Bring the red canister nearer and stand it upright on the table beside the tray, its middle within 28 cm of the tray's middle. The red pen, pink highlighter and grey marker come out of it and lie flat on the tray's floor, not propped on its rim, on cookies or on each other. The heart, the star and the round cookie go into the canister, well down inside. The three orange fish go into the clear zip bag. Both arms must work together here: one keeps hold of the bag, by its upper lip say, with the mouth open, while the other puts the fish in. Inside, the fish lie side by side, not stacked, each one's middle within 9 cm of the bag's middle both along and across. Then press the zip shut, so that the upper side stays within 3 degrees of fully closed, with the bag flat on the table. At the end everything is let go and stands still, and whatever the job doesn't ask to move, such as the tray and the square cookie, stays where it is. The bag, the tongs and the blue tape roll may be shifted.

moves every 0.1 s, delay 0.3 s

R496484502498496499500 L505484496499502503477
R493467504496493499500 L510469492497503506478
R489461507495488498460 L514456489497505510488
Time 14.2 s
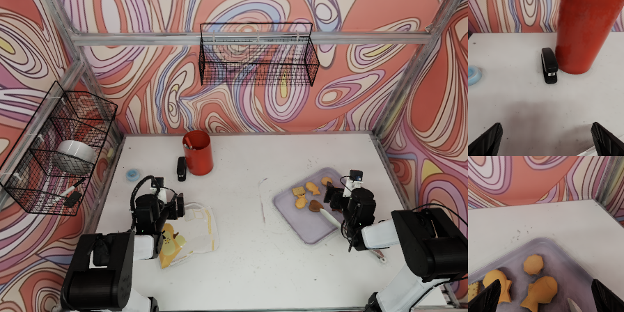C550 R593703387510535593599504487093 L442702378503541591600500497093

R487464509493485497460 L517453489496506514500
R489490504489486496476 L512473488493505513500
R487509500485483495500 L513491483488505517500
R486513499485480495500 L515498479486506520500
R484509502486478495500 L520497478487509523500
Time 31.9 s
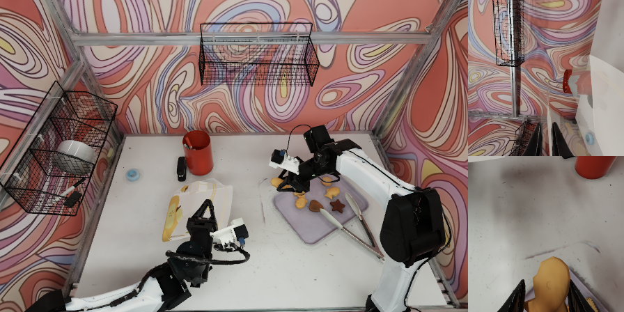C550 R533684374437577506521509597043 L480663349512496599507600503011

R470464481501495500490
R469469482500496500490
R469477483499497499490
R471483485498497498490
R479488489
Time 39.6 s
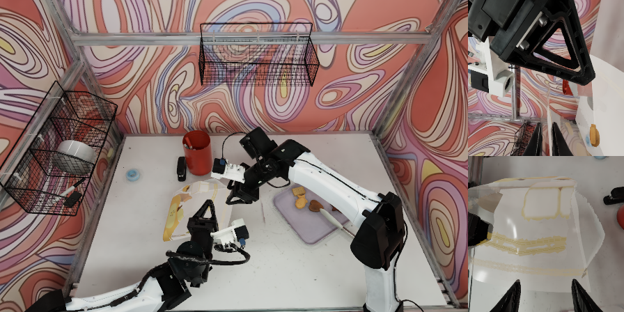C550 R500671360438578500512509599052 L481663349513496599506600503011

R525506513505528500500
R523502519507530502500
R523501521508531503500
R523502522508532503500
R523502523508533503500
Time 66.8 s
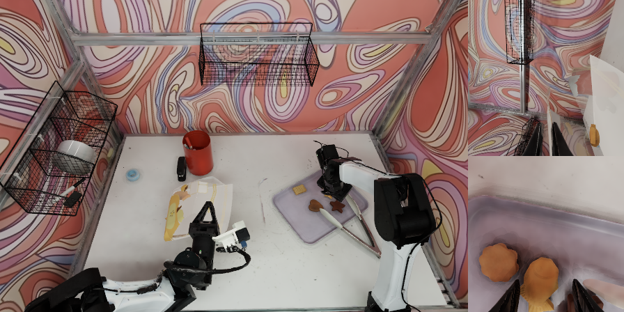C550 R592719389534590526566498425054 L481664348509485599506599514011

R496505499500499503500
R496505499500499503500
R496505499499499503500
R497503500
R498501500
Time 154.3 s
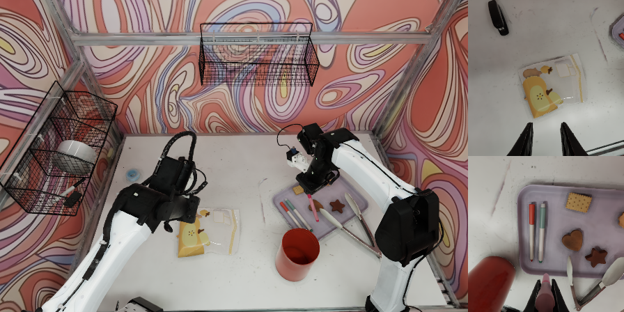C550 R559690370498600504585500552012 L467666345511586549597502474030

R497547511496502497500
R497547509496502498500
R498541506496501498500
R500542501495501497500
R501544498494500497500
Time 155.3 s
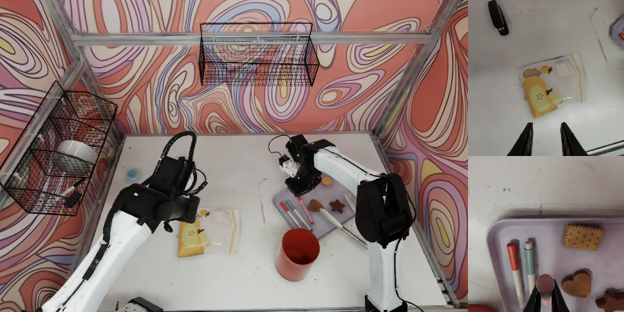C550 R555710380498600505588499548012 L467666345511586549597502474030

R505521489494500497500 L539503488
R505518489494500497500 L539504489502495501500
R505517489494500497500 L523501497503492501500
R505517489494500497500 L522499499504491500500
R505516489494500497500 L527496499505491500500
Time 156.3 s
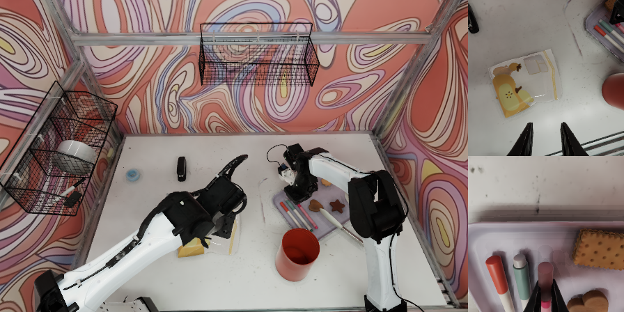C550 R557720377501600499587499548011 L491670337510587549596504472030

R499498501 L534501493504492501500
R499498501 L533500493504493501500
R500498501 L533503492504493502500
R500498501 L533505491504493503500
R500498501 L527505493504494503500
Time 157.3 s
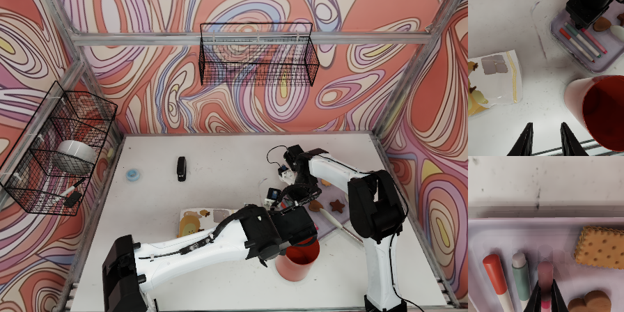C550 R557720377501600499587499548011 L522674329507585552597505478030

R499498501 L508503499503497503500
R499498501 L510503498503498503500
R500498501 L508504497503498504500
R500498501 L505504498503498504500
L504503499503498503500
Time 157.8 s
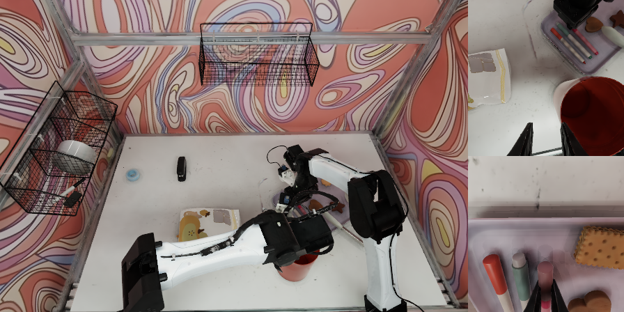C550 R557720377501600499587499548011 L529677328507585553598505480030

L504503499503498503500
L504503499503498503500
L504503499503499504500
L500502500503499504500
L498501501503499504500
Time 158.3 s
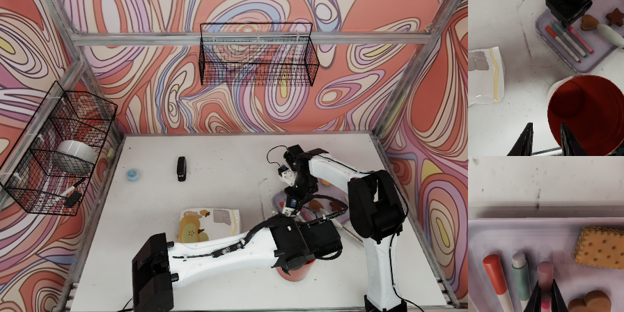C550 R557720377501600499587499548011 L532678327507584553598504481030

L497500501503499504500
L497500501503499504500
L497500501503499504500
L497500501503499504500
L497501500502499503500
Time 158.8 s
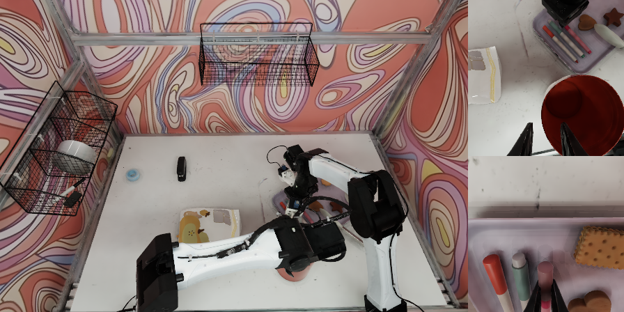C550 R557720377501600499587499548011 L534678326507584553598504481030

L497500501
L498500501
hold
hold
hold
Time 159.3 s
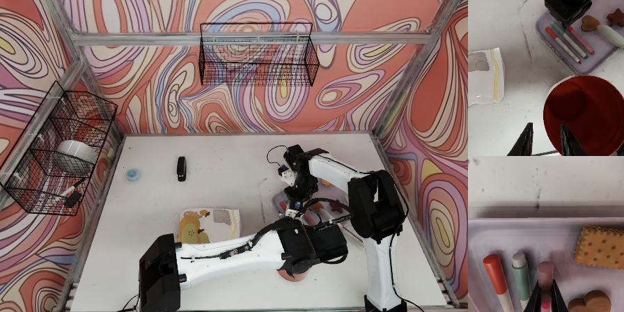C550 R557720377501600499587499548011 L533678327504583555598508482030

hold
R500500500500500500514 L501510505
R500500500500500500507 L502520511
L502528514
L502533515
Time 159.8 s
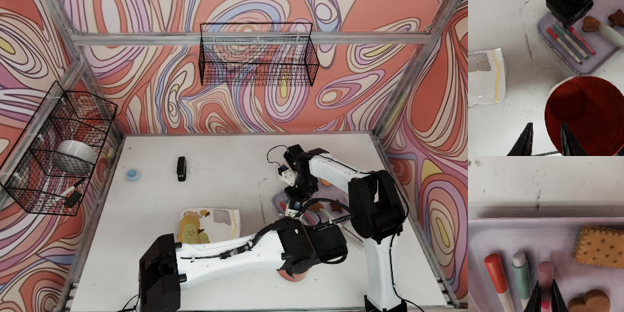C550 R557719377501600499587499548016 L533678327503583556598508482030

R500485500 L503530515
R500470500 L504527512
R500467500 L504520509
R508465503500505500538 L503514506
R518469503500510499538 L502509503
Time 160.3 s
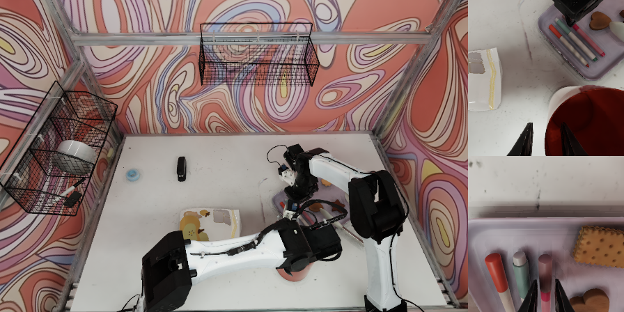C550 R556717378501600500587499548019 L533688331502583556598509483030

R528482508501517499520 L500507502
R538492514503522500500 L499507501
R541500518504525500500 L498507501
R540505521506526500500 L497508501
R537508522507526501500 L498507500
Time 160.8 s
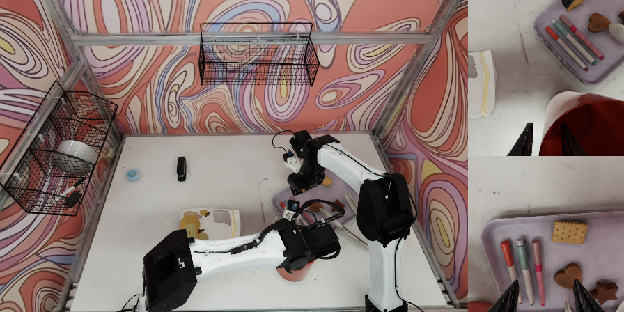C550 R561705382499600506592498538056 L534690332504582557598508483030

R536509523507526501500 L499504499
R534508524508525501500 L501501499499501500492
R531507522507522501500 L501500499500501500492
R526509518506519501500 L500500500500500500487
R517510512503513500500 L500500500500500500491
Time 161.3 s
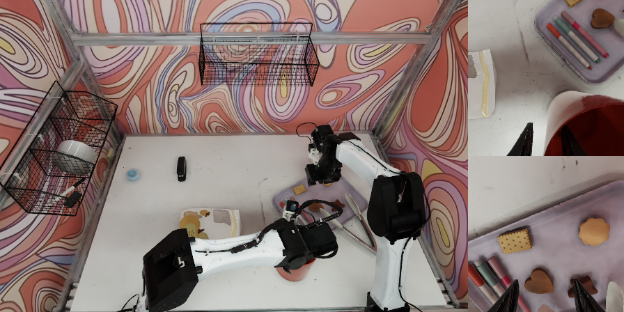C550 R576705391501599514600498507056 L534692333503583555598508482027

R514511509502511500500 L499500500500500500495
R513512508501510500500
R514513508501510500500
R515513508501510499500
R514514507501509499500
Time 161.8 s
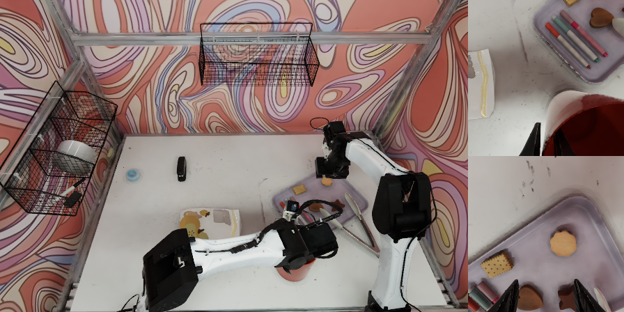C550 R582704396502598521600500491056 L534692332503583555598509481015

R513515507500508499500
R513515506500508500500
R513516505499508500500
R510516504499506499500 L500498500500500500494
R507517503498504499500 L500498500500500500494
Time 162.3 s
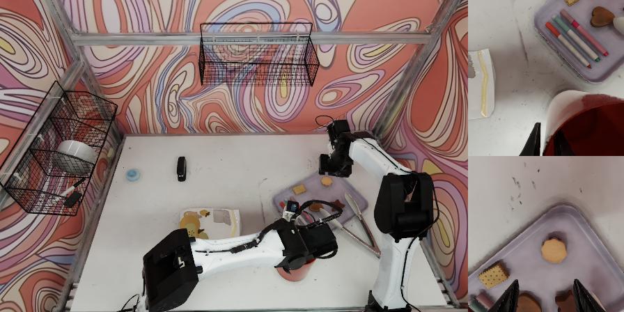C550 R586704398504597524598500482056 L534692332503583555598509481015

R505517502498503499500 L500499500500500500492
R504517501498502499500 L500499500500500500495
R504517501497502499500 L500498500500500500495
R504517501497502499500
R504516500497502499500
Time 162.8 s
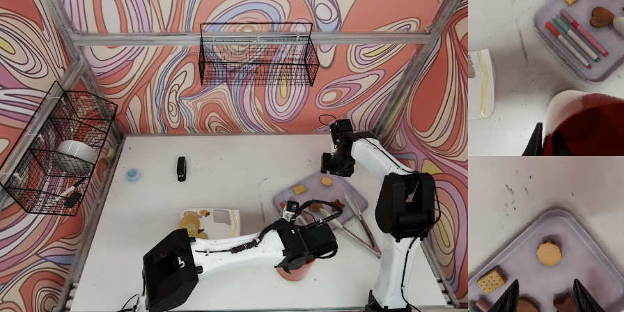C550 R587704399504597526598501479056 L534692332503583555598509481011

R503510500
R502503500
hold
hold
hold
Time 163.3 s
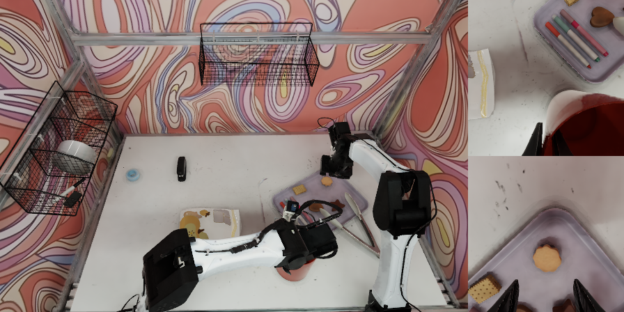C550 R588708400506597523597500477056 L534692332503583555598508481011

hold
hold
hold
hold
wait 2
R500509501 L501493500
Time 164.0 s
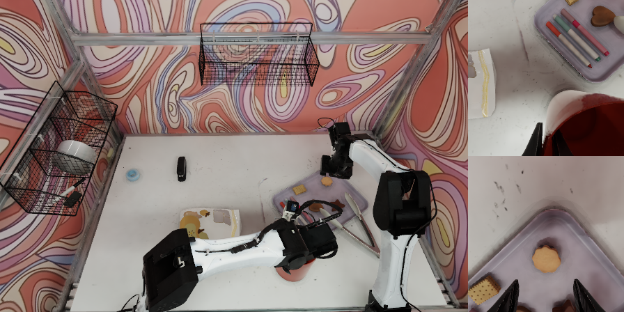C550 R588708399506597523597499477056 L533692332503584555598509481011

R500518502 L501486500
R501525503 L501475500
R501528506 L500469500
R501527507 L498468499
R500523507 L496471499
R500518506 L495477498
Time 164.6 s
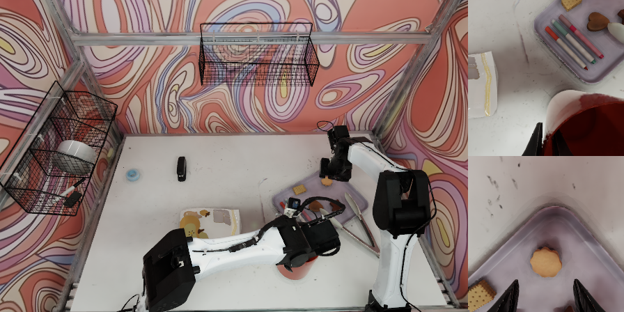C550 R588714399506597522597499477056 L535685333504583555598508481011

R500512506 L494487498
R500508504 L495491498
R500505503 L496494498
R500504502 L498492499
R500505501 L499493500
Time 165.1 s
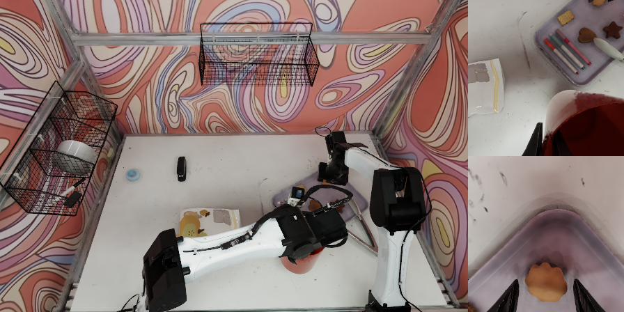C550 R588719401506597523597500477056 L534676333504583555598507481011

R500505501 L499495499
R500504500 L500496499
R500502500 L500496500
hold
L500504500
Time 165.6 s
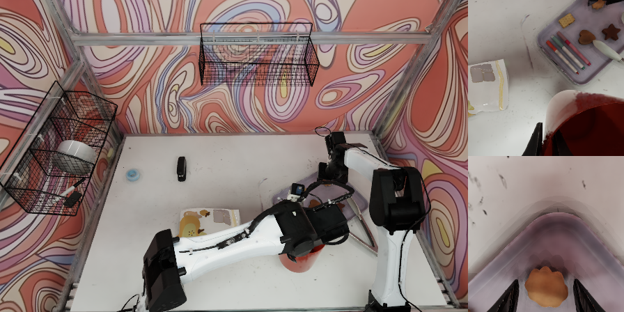C550 R588720401506597523597499477056 L534670333505583555598507481011

L501506500
L501506500
L502506500
L502505500
L502504500
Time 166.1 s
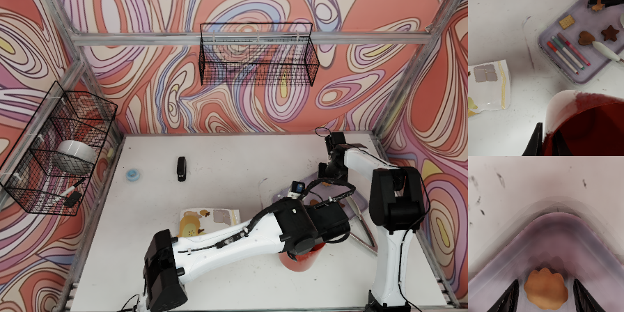C550 R588720401506597523597499477056 L533669332504583555598508481011

L502503500
hold
hold
hold
R499500500500500500492 L498499507506496496490
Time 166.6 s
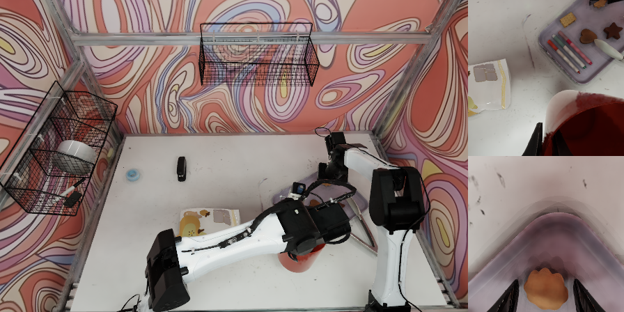C550 R588720401506597523597499477056 L534671333503584555598509481011

R499500500500500500492 L495500514512493493490
R499500500500500500484 L491500521517490490490
R499500500500500500484 L489491525521489487490
R499485500500500500484 L492481527523488484490
R500470500500500500484 L493478528523488483490
R499463501500500500492 L495480525520489485490
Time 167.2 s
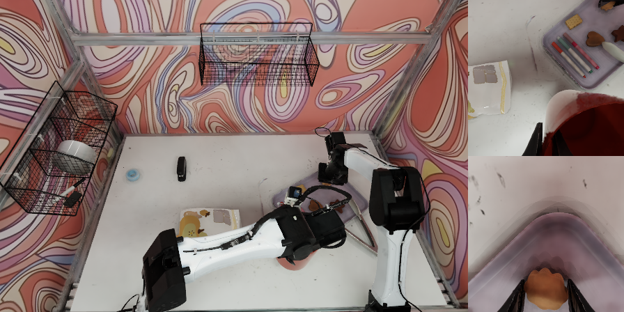C550 R588720401506597523597499477040 L531677335501579562599510486011

R498452498501501501492 L493483524519489487490
R496446493502502502492 L492484524520489487490
R495446489502502502490 L491484521519490488490
R490446482503504504490 L490482521519490489490
R486449475503506506490 L491480521519490488490
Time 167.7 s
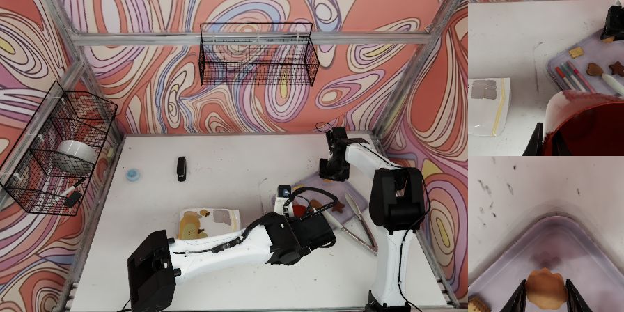C550 R588713401506597521597499477040 L530676343503565576600500497011

R484453469502507507490 L490480521519490488490
R480458463501507508490 L489481520520490489490
R477463461500508508490 L489481520520490490490
R478466460500508509490 L489481520520490490490
R478465461501509509490 L488481520521490491490
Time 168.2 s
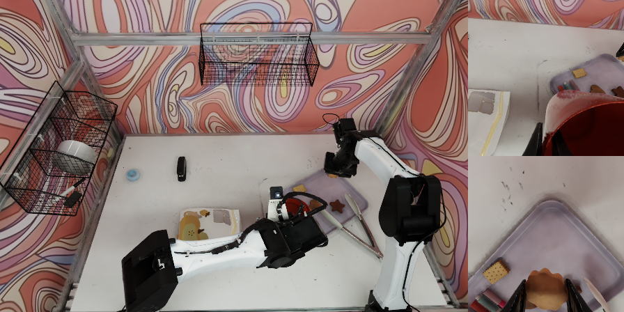C550 R586697393503597524596504471040 L527677349500551586600492505011

R479464461501509509490 L488482519521490491490
R480464462501509509490 L488482518521490492490
R480465461501509509490 L489483518520490492490
R480467459500509509490 L489485517519490492490
R480468459500509508490 L490489516518490493490
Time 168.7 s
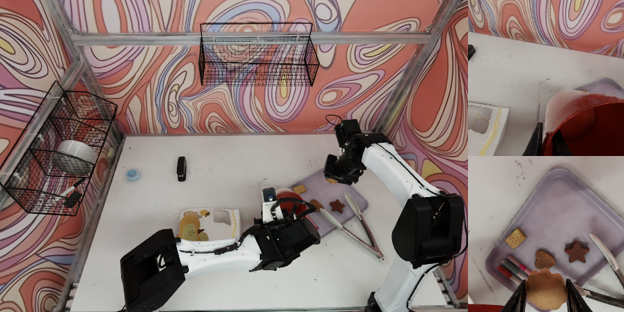C550 R579686380496597525592514462040 L525678355495534594598485511011

R480468459500509508490 L490493514516491494490
R481468459500509508490 L491493512515491495490
R483470458499509508490 L490492511514492495490
R482470458499510509490 L492490508511493495490
R481471458499510509490 L492491504508495495490
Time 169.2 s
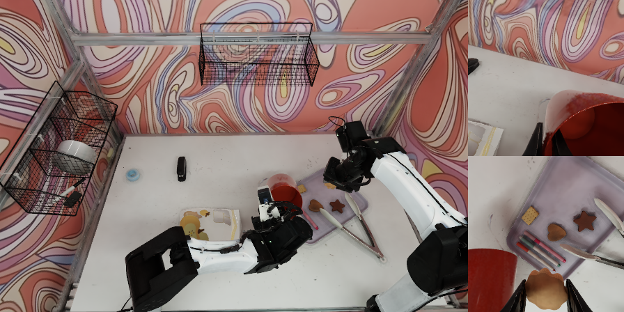C550 R571675367489595528586523455040 L522677361488517598597479515011

R480472459499510508490 L494491501505497496490
R475475464498509508490 L494494500504498497490
R470477468499509507490 L494497500502498498490
R470478475500509507490 L494499500502498498490
R467480484501509506490 L495499500
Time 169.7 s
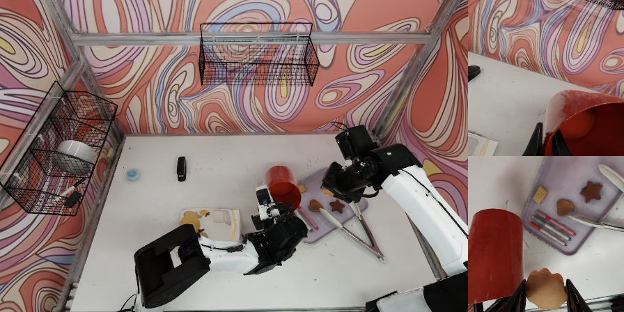C550 R563665354483594529579531448040 L522675363485509598595474517011

R469481491502509505490 L496499500
R470484496503508503490 L498498500
R482491499502507501490
R486494502501507501490
R488492503502506501490
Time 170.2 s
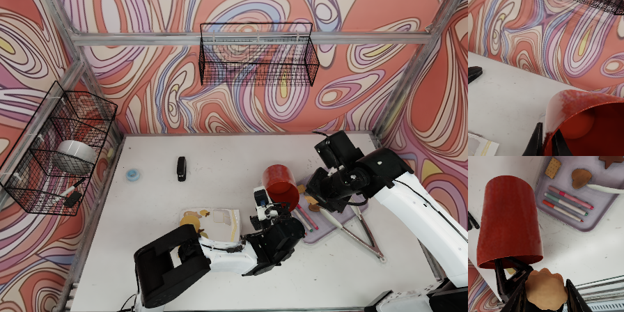C550 R548660347477593529575536444040 L520675363483508598594473518011

R486491504503505501490
R486491502503503501490
R489492503503503501490
R490491503504503501490
R490491503504502501490
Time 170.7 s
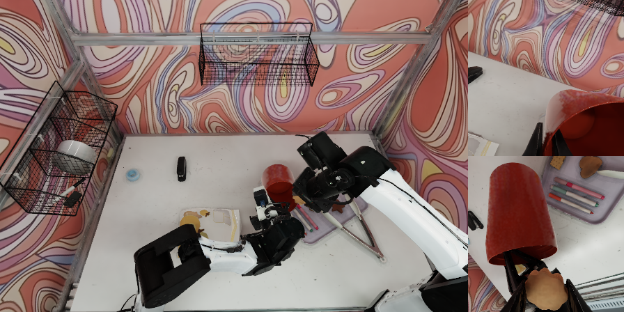C550 R541660347478593528572535440040 L520675363483508598594473518011

R490490503504502501490
R490490504504502501490
R493491504504502501490
R496491503504502501490
R498491503504502501490
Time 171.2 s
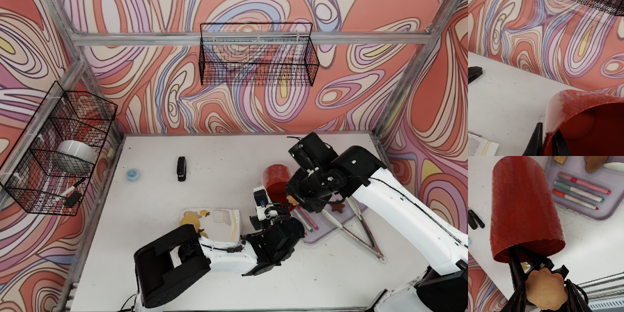C550 R538660347478593528571535439040 L520675363483508598594473518011

R498491502504501501490
R498491502504501501490
R498491502504501501490
R499491502503501501490
R500493502
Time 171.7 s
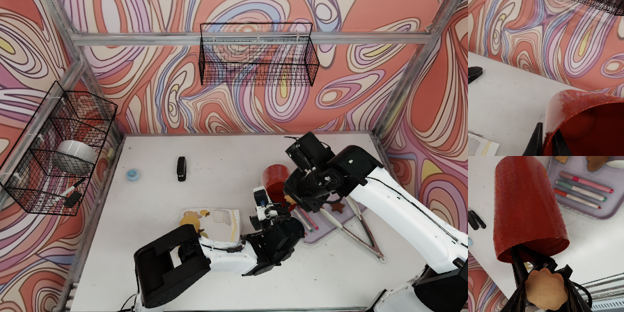C550 R537660348478593529571535439040 L520675363483508598595473518011

R501496501
hold
hold
hold
R498510504
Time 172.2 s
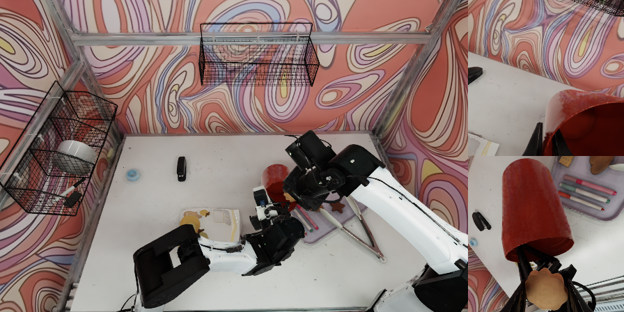C550 R536658349478592531570538439040 L520674363483508598594473518011

R496519508
R497520508
R496523508
R495521509
R495523509
R497519507
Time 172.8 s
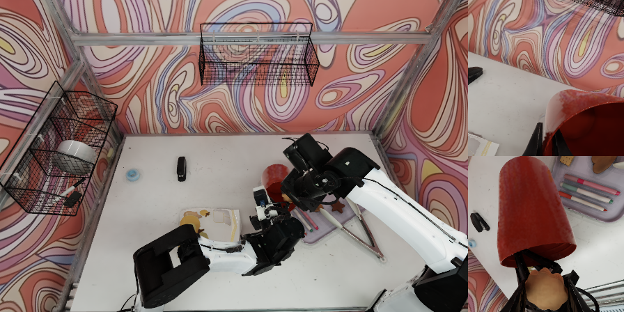C550 R535662350477592532570538439040 L520674363483508598594473518011

R497518507
R498518506
R499519506
R499520505
R499519505
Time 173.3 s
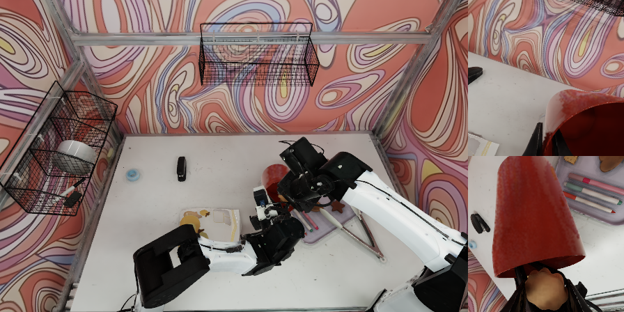C550 R533666352476591533569540440040 L520674363483508598594473518011

R499519505
R500517505
R501515504
R502513503
R503512502
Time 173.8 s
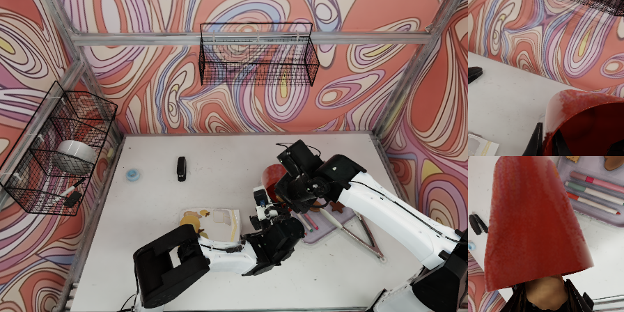C550 R532669353476591533569540440040 L520674363483508598594473518011

R503512501498499498490
R503512500498499498490
R502510500498499498490
R501505500
hold
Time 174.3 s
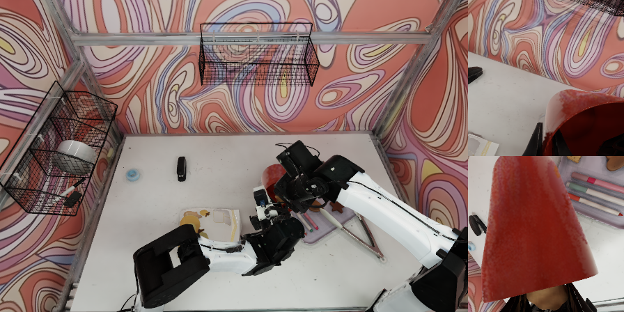C550 R533671354477592533570539440040 L520674363483508598594473518011

hold
hold
hold
R500500499500500500514
R500500499500500500506
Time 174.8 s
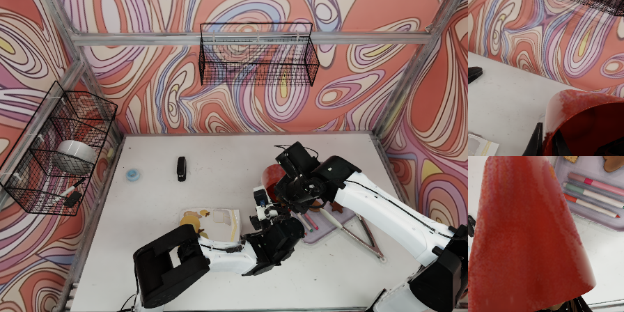C550 R533673354478592532571538440040 L520674363483508598594473518011

hold
hold
hold
hold
hold
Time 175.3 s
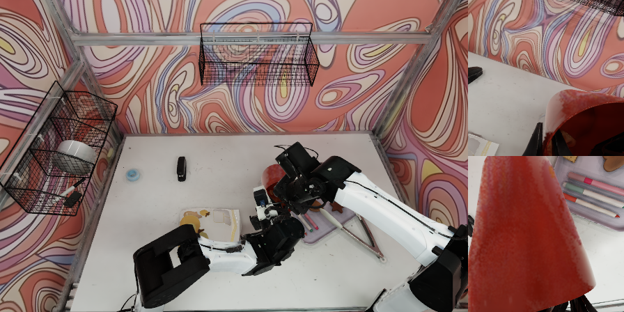C550 R533673354478592532571537440046 L520674363483508598594473518011

hold
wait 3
R503483494
R507467488
R520456484
R532451481
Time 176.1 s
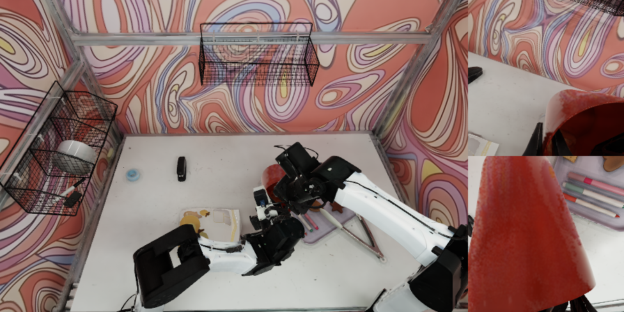C550 R533673354478592531571537440046 L520674363483508598594473518011

R543467480
R550482484
R550495488497499498500
R534503489496497497500
R530509494496496497517
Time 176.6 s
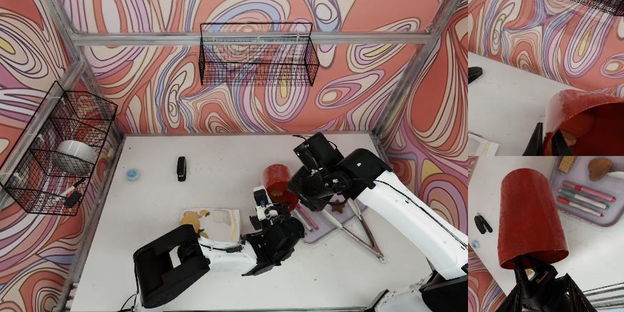C550 R544658350476591535568541440046 L520674363483508598594473518011

R531514497497495496517
R539517500497497495509
R535521506498496494500
R527524512499495494500
R522529517499494493500
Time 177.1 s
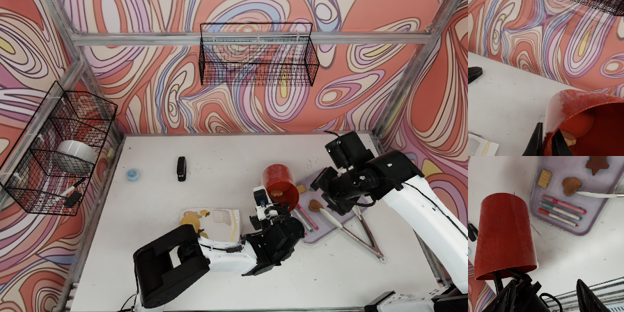C550 R560663349481593531569535437062 L520674363483508598594473518011

R513520514500495495500
R513523518500495494500
R515526520500496493500
R521534524499497491500
R516526519499498492500
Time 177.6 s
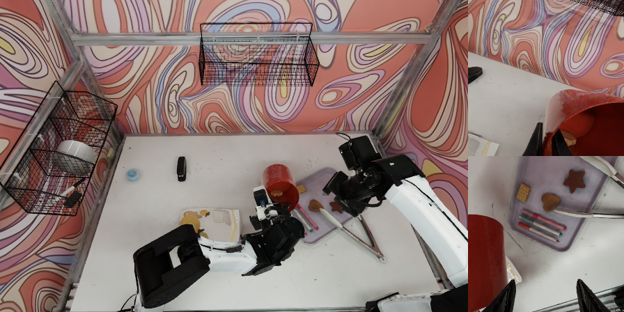C550 R569672352487595527574528439062 L520674363483508598594473518011

R516525520500497492500
R518526521501497491500
R523533523499498490500
R519526518499499492500
R519526520500498492500
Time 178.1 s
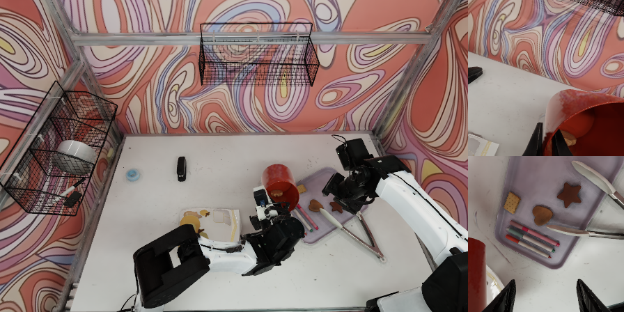C550 R574683359494597525578520440062 L520674363483508598594473518011

R520526521500498491500
R522532522499498490500
R519527517499498491500
R517523515499498492500
R515517514500499493500
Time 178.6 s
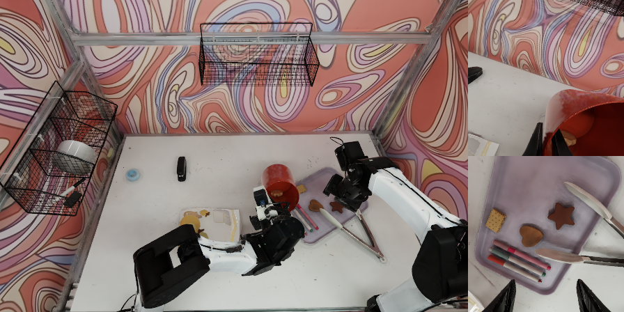C550 R581695365502598522580511441062 L520674363483508598594473518011

R515517514500499493500
R514516511499500494500
R513514509499500495500
R511512507499500495500
R510511506499500495500
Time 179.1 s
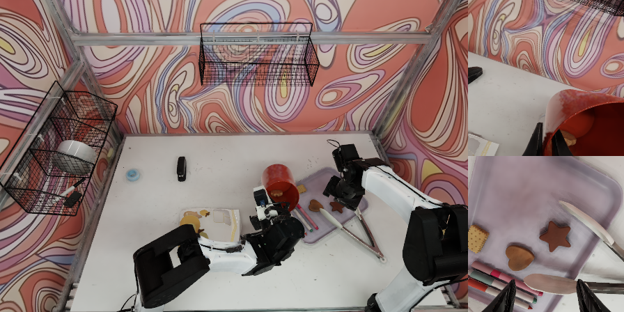C550 R585702370508597521582505443062 L520674363483508598594473518011

R510511505499500496500
R510511505499500496500
R510512504498500496500
R509510503498500496500
R507507501498500497500
